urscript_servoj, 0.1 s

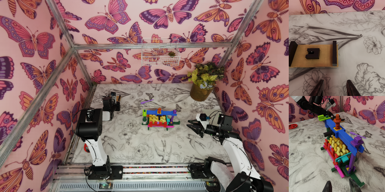R joints -16 53 29 -30 -68 -52, 227 -205 183, 48 83 -28, 87 -50 0, 23. L joints 2 111 50 28 8 5, 489 296 54, 84 -11 -53, -13 -99 0, 36. Camera -120 61 885, 63 1 -78, -1 -100 -2
servoj([-0.2852, 0.9266, 0.5130, -0.5174, -1.1955, -0.9028]) # right
rq_move(194) # right
servoj([0.0336, 1.9454, 0.8797, 0.4880, 0.1396, 0.0899]) # left
rq_move(159) # left

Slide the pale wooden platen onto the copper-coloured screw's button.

servoj([-0.2852, 0.9267, 0.5130, -0.5152, -1.1955, -0.9025]) # right
servoj([0.0329, 1.9526, 0.8995, 0.5060, 0.1271, 0.0765]) # left
